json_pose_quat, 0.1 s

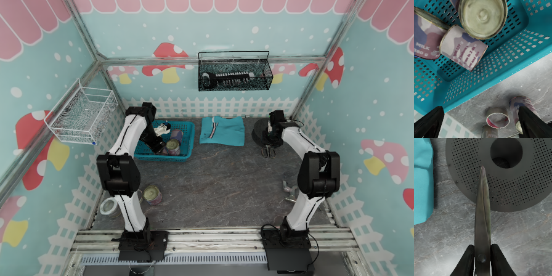R 450 -300 125, 42 -7 -90, -16 -99 1, 16. L 378 293 177, 7 2 -100, -65 -76 -6, 88. Camera -118 42 881, 62 -1 -79, -1 -100 1
{"right": {"position": [0.450, -0.300, 0.125], "rotation": [0.020, 0.973, -0.075, 0.217], "gripper": 0.016}, "left": {"position": [0.378, 0.293, 0.177], "rotation": [0.023, -0.937, 0.347, -0.026], "gripper": 0.088}}

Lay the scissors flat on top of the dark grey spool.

{"right": {"position": [0.488, -0.320, 0.135], "rotation": [0.031, 0.958, -0.134, 0.252], "gripper": 0.000}, "left": {"position": [0.397, 0.279, 0.167], "rotation": [0.009, -0.939, 0.342, -0.040], "gripper": 0.089}}
